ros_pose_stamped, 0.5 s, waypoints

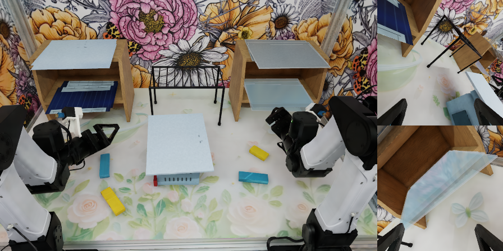R 399 -332 118, 96 -17 -21, -27 -73 -62, 90. L 340 230 121, 81 -56 -18, -31 -67 67, 90. Camera -246 11 664, 75 -3 -66, -3 -100 2
right_pose: {position: {x: 0.3991, y: -0.3321, z: 0.1177}, orientation: {x: -0.706, y: 0.327, z: -0.607, w: 0.161}}
right_gripper: {position: 0.0900}
left_pose: {position: {x: 0.3402, y: 0.2301, z: 0.1206}, orientation: {x: 0.767, y: 0.057, z: 0.498, w: 0.402}}
left_gripper: {position: 0.0900}

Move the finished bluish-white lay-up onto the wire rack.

right_pose: {position: {x: 0.4056, y: -0.3349, z: 0.1229}, orientation: {x: -0.601, y: 0.461, z: -0.590, w: 0.281}}
left_pose: {position: {x: 0.3112, y: 0.1866, z: 0.1282}, orientation: {x: 0.737, y: 0.062, z: 0.341, w: 0.580}}
